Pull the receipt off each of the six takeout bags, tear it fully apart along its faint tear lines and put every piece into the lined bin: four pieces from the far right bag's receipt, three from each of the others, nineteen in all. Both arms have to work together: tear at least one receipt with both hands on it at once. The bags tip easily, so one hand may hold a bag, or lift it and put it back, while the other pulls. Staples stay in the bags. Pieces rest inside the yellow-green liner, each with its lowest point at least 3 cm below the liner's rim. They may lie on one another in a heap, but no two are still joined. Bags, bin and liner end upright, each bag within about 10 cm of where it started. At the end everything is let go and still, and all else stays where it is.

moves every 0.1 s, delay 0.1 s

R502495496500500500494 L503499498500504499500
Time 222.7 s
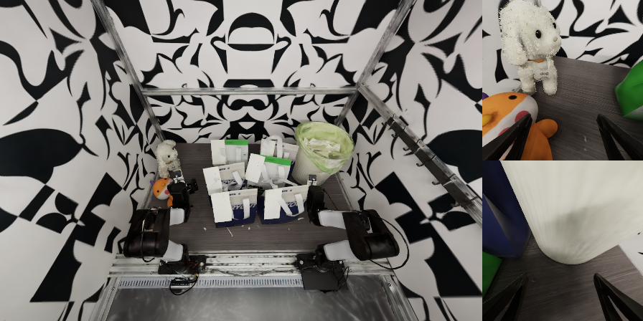C550 R596702371523548584597486482095 L426693376474535590596497529095

R505489492500500500494 L506498495499508497500
R511474480500500500478 L515495488498519493487
R516463470500500500481 L522492482498528490487
R519460462497499500472 L530492478497536488482
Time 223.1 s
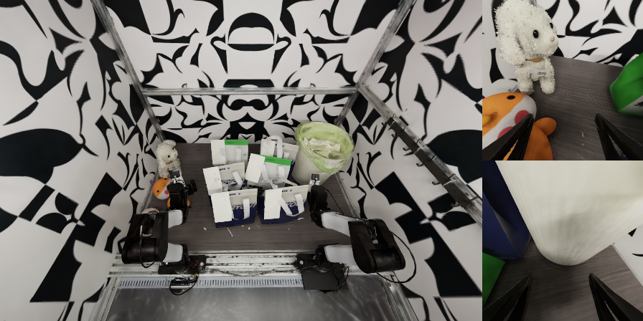C550 R599692368523544587597488480071 L426691374485535592598492519083

R517466458494498500481 L539496476495542487489
R512466464491493505480 L546500473494546485483
R505458471492489510490 L550498471494549484489
R497443481495483517491 L549491472496549484484
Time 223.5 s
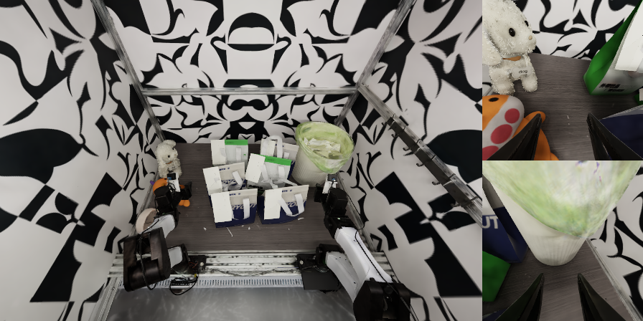C550 R606676358523540589597491479046 L432690368517539591598481490064

R487435486497476523500 L547484473498548484490
R480430489500472527494 L544484472499546484486
R475430491501470530500 L542488469497543484491
R471432494503468531495 L538490468497540484487
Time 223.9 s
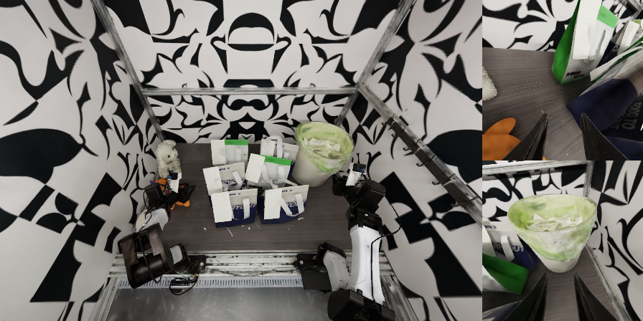C550 R611645355502537593599511493036 L443686363560537571580467449043

R470429495504468531500 L535488467498537484492
R467431507507468530500 L530487469498532484490
R464432517509469529500 L528487468498528484494
R457439532510467527500 L526485468498525484491
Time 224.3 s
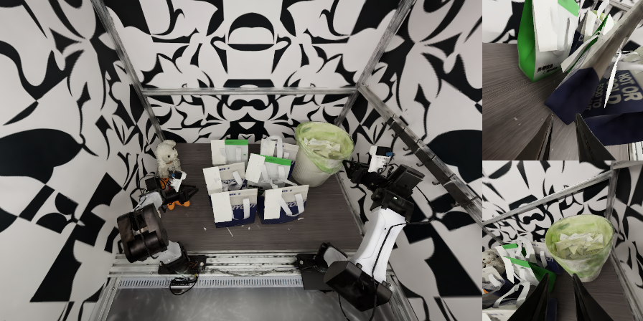C550 R608626357474529592593533516034 L449686359581534548558459430032

R452437541512467525500 L525482469499523485494
R446437541513465522500 L521480474499518486495
R445438536512466520500 L518479479499513488500
R440444526510465517500 L513479485499507490500
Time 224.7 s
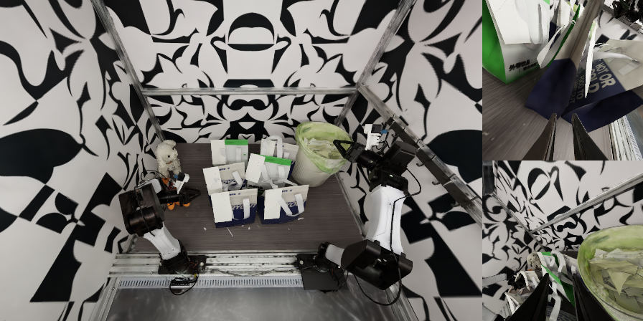C550 R595612372439510579570553547034 L454686353592527527537455419024

R436449517509464514500 L509482491498502492500
R432459506506464511500 L505486496497500493500
R432468499505464508500 L504488498496499494500
R446477494503472505500 L503489499495498494500
